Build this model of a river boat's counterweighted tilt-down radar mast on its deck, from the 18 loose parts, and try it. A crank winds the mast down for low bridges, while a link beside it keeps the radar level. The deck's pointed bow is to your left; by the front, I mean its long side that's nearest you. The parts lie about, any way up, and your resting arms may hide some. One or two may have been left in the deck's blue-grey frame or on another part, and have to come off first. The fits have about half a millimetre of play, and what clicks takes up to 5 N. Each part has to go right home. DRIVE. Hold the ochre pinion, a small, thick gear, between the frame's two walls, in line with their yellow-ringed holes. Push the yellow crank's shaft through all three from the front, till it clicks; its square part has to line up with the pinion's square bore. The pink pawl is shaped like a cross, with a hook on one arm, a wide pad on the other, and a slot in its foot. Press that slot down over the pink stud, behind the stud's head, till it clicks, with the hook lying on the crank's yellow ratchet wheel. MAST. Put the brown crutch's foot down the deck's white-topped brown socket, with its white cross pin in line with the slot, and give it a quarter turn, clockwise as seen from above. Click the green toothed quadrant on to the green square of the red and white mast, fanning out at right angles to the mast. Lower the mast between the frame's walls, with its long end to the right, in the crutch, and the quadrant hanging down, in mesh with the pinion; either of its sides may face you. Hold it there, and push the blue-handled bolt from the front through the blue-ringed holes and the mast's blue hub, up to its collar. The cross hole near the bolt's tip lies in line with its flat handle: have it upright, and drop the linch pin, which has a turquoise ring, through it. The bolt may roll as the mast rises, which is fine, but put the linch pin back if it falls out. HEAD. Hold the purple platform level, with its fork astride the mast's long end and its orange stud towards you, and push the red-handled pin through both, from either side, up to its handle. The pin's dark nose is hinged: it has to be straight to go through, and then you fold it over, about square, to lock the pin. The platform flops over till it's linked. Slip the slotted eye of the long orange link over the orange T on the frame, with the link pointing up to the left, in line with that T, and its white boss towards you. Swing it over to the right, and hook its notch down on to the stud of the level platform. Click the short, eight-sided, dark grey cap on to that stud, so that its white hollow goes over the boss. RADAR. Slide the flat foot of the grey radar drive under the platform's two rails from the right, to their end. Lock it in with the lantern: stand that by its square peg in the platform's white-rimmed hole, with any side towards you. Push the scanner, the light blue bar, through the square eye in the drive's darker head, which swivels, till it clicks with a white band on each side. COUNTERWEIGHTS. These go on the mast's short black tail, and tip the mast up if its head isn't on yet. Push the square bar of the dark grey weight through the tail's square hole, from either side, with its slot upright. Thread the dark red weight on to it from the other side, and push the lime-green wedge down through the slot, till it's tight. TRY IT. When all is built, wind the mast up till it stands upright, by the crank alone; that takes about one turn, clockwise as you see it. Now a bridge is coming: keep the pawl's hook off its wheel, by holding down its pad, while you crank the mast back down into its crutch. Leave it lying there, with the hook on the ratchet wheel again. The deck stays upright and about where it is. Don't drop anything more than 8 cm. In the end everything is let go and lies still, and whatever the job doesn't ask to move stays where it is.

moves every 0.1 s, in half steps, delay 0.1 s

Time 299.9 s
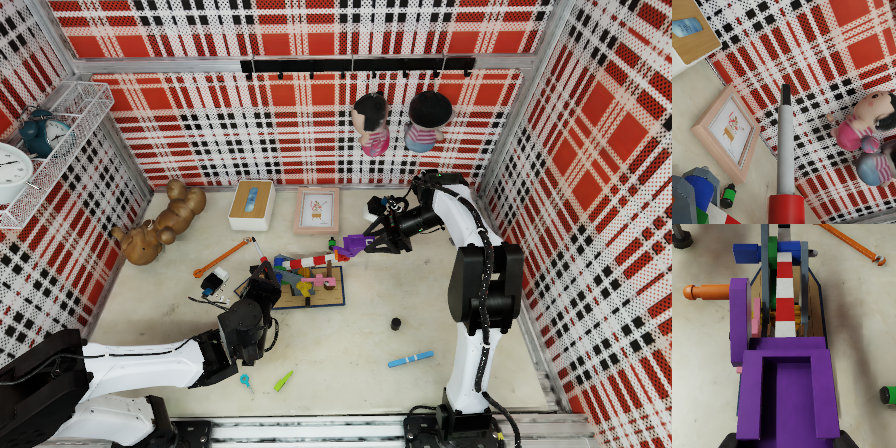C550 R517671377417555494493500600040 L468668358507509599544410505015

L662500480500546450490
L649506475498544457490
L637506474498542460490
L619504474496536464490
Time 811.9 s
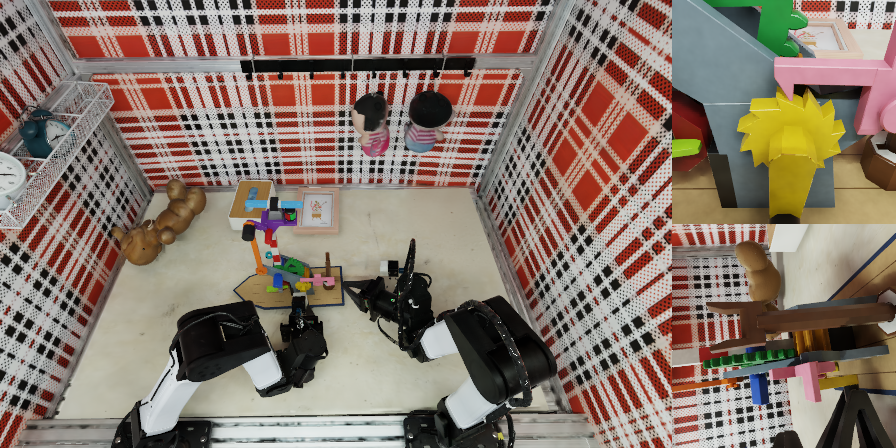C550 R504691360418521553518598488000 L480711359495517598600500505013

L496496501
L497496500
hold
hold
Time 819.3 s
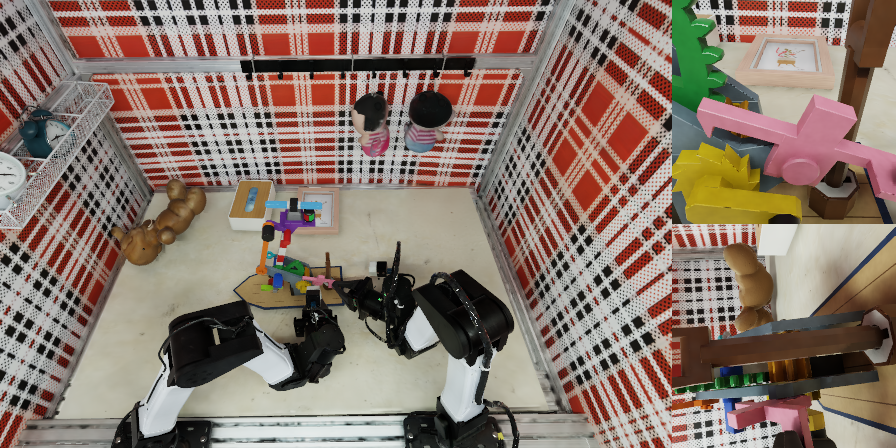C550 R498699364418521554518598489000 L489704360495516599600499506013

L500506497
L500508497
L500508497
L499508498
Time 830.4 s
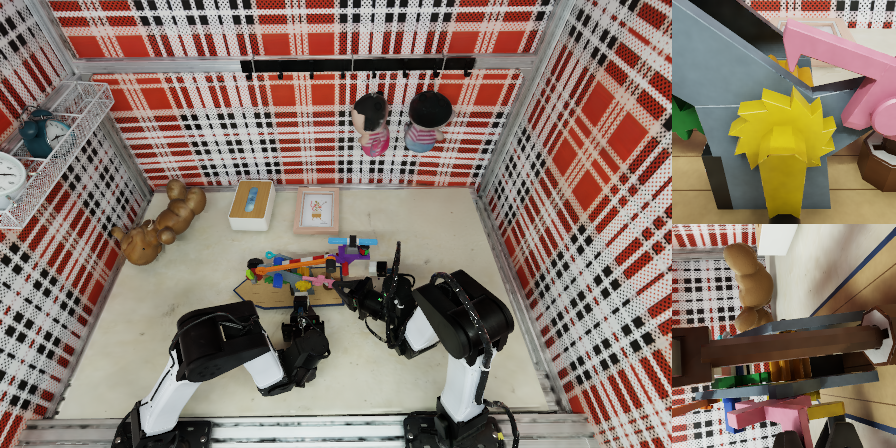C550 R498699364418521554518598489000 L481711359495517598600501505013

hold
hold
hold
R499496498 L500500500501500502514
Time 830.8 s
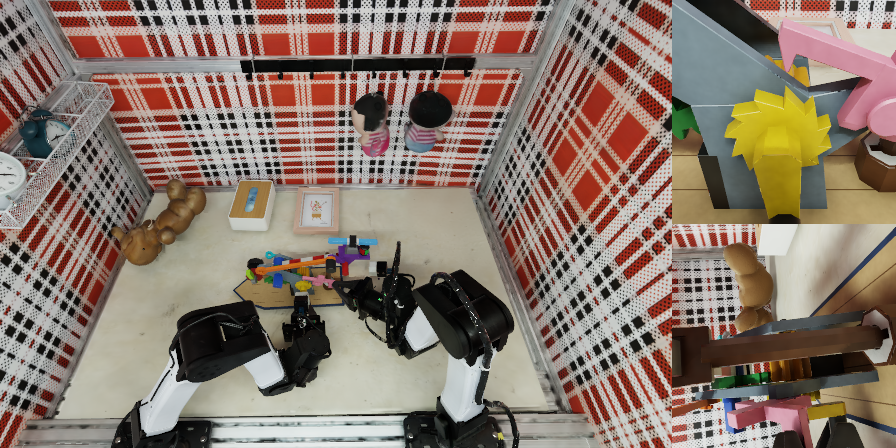C550 R498699364418521554518598489000 L481711359495517598600500505013

R500494500
R500492500
R500492500
R502494499 L500498500500500500506
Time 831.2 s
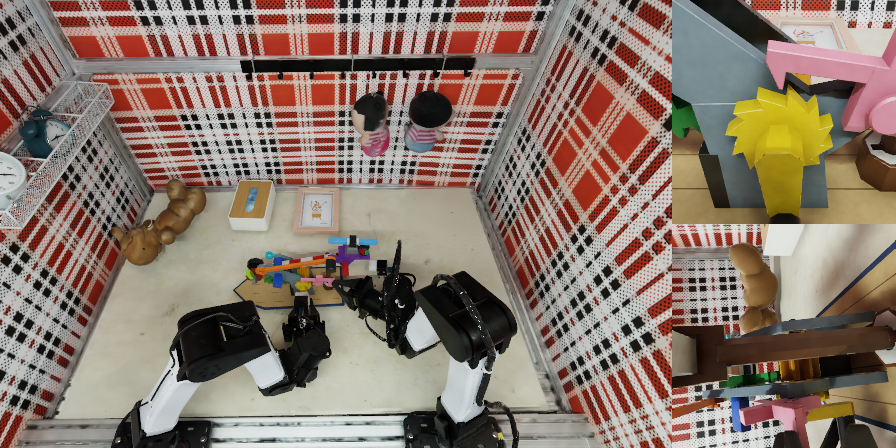C550 R498697364418520554517598490000 L481711359495517598600500506026

R503494497 L500498500500500500506
R505496496
R508500494
R515502487495500497500 L501498492
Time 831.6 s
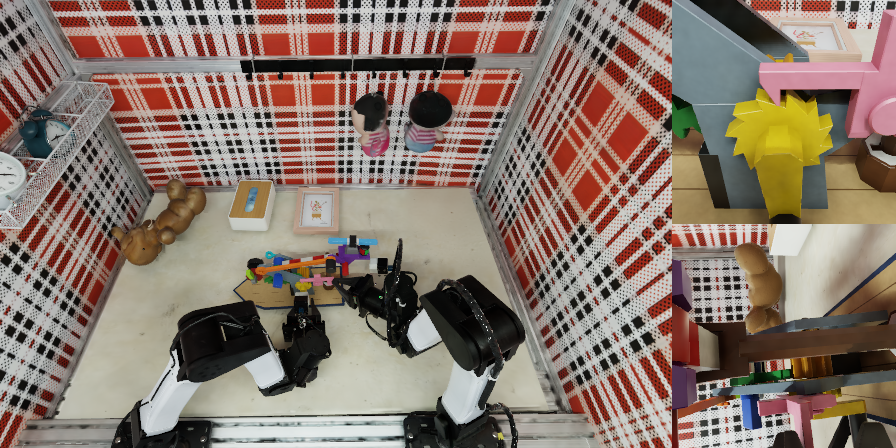C550 R498694364418519554517598491000 L481711359494517598600500506031

R522504482495500497500 L502496483
R531500472495498497500 L501494470
R533496465 L498492463
R535484463496496498500 L494482455
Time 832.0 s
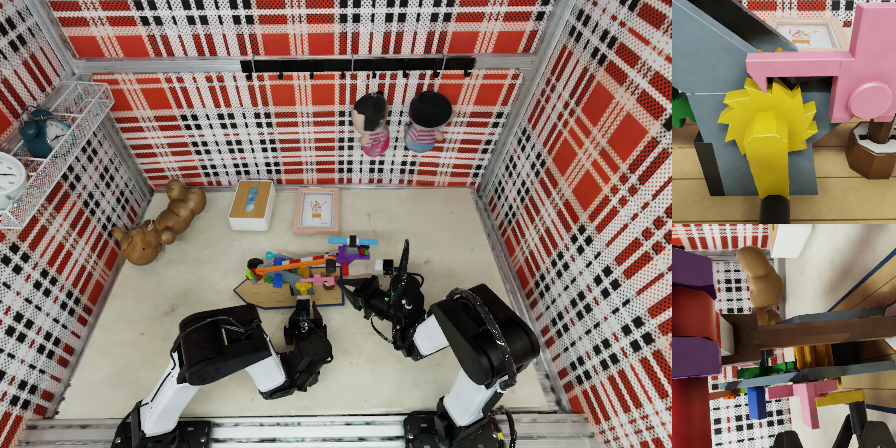C550 R503692361419520555517598490000 L483712355496517598600502504031

R530474464496496498500 L492470450
R526460468493496498515 L489452449500496497509
R524456470492496496515 L483440452500494497509
R521460469488496495532 L471432462500494500505
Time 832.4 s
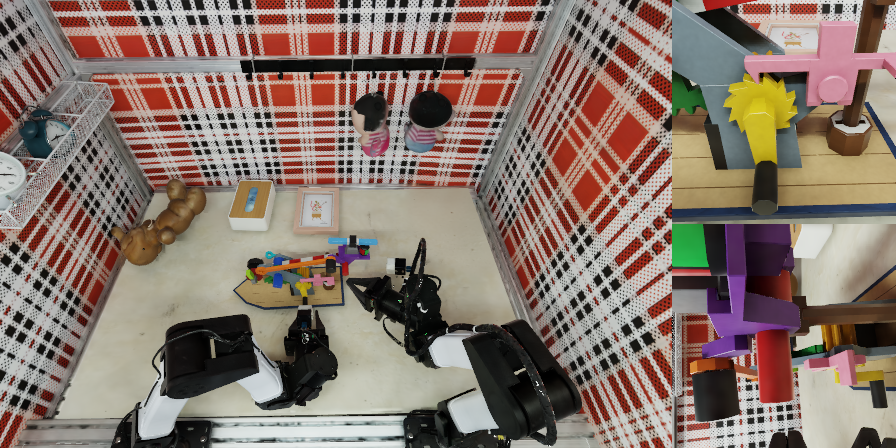C550 R508681357419515556515599495014 L484705347497516599600500503040

R518466472485496494521 L463430468500494503500
R509480482482494494516 L461446478498494507500
R504490489485496494506 L465460483498494510500
R501508494485496494500 L473482489498496510500
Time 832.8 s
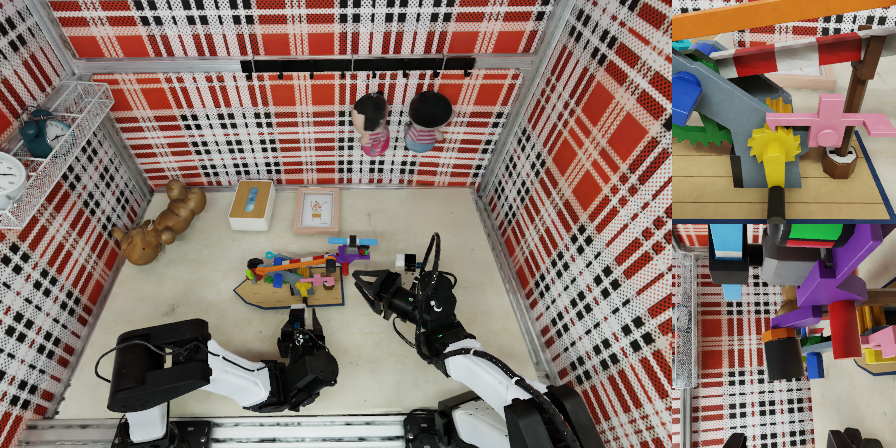C550 R511674354419516556516599494038 L482695344497516599600497504040

R499512496489496496500 L479494494498496507500
R497504500493496498500 L485496497
R497496503 L489494499
R498494504 L492492499
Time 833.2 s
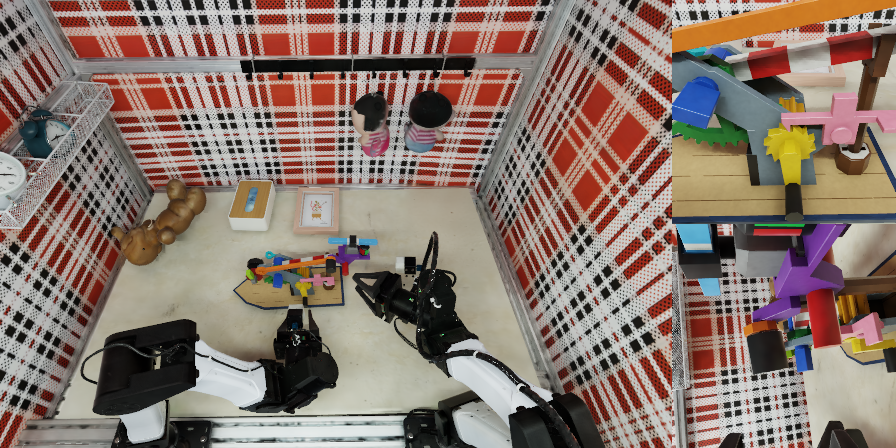C550 R511676352419522554518598488039 L480695343495517598600502505040

R497490505 L492490499
R497490505 L494490499
R498496504 L496492501
L497496500
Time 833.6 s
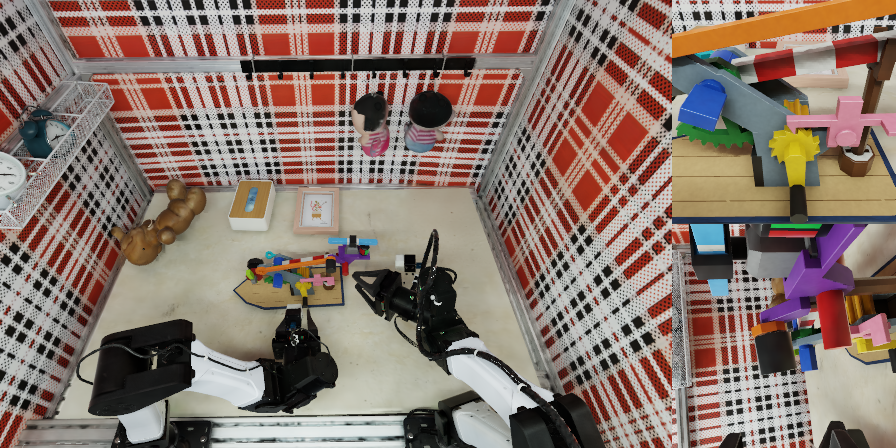C550 R511674353418521554517598489039 L479693343494517598600501506040

R500506500
hold
hold
hold
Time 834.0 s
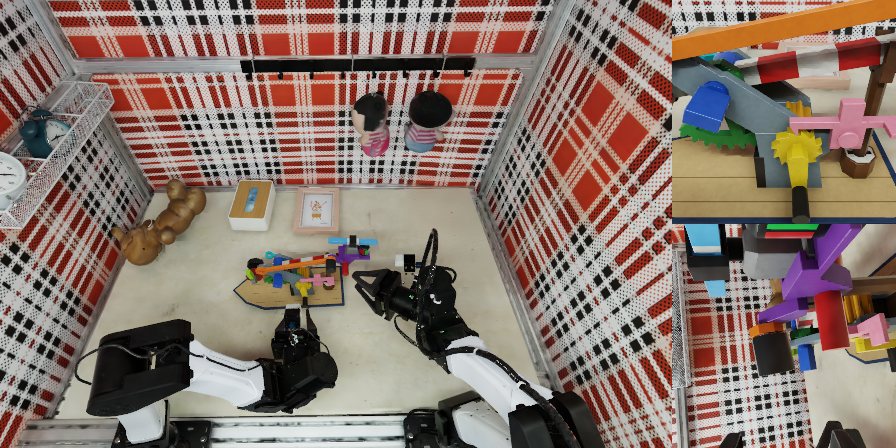C550 R511675353418521553518598488039 L479693343494517598600501506040

hold
hold
hold
hold
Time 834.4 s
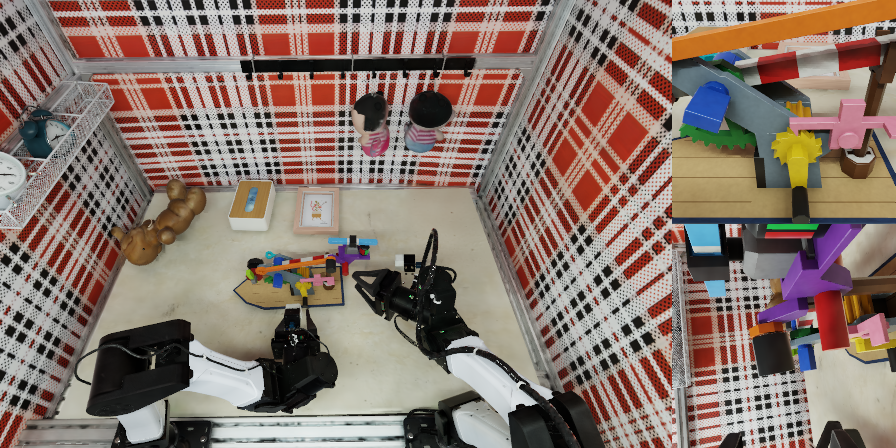C550 R511675353418521553518598488039 L479693343494517598600501506040

hold
hold
hold
hold
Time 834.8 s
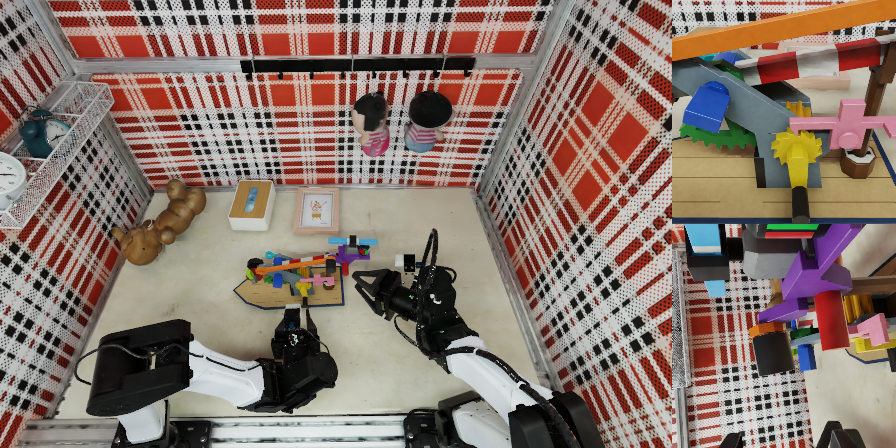C550 R511675353418521553518598488039 L479693343494517598600501506040

hold
hold
hold
hold
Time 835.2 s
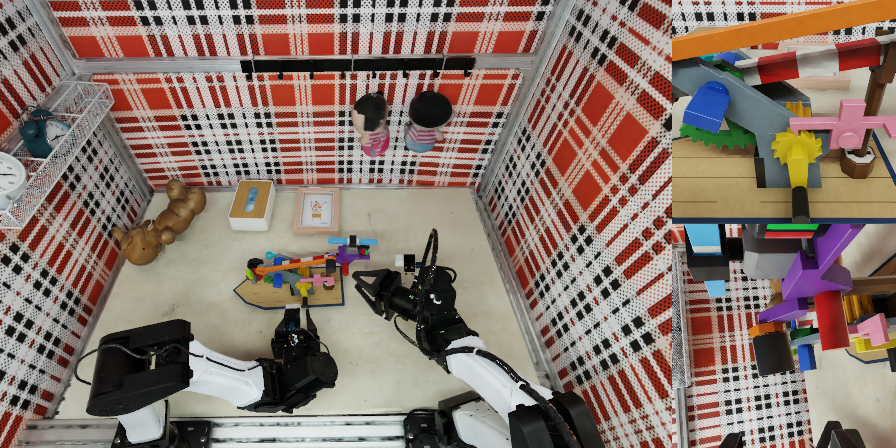C550 R511675353418521553518598488039 L479693343494517598600501506040

done
